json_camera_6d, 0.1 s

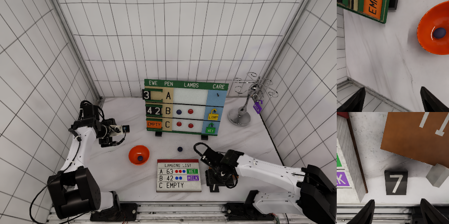R 228 338 794, 0 65 76, 100 0 0, 69. L -268 111 839, 22 22 95, 14 96 -25, 81. Camera 885, -1 -65 -76
{"right": {"position": [0.228, 0.338, 0.794], "rotation": [-0.001, -0.761, 0.649, 1.000, -0.004, -0.002], "gripper": 0.069}, "left": {"position": [-0.268, 0.111, 0.839], "rotation": [0.967, -0.183, -0.177, 0.136, 0.958, -0.251], "gripper": 0.081}}

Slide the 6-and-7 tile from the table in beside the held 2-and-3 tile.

{"right": {"position": [0.227, 0.342, 0.801], "rotation": [-0.004, -0.760, 0.650, 1.000, -0.004, 0.002], "gripper": 0.070}, "left": {"position": [-0.268, 0.111, 0.839], "rotation": [0.967, -0.183, -0.177, 0.136, 0.959, -0.250], "gripper": 0.082}}
